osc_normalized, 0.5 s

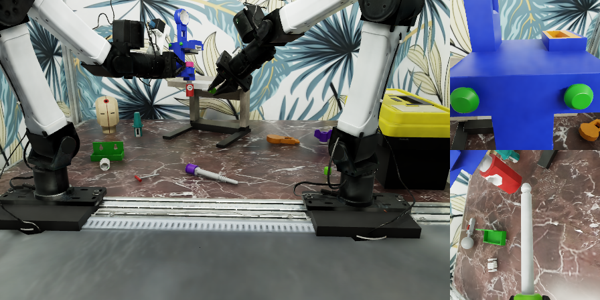R 287 -6 198, 40 68 -62, 18 -72 -67, 16. L 360 96 248, 85 -52 -11, -51 -85 12, 26. Camera -658 -73 354, 95 4 -32, 4 -100 0

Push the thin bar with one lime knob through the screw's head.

[-0.024, 0.094, 0.002, 0.039, 0.053, -0.004, 1.00, 0.003, 0.004, 0.008, 0.000, -0.004, 0.008, 1.00]
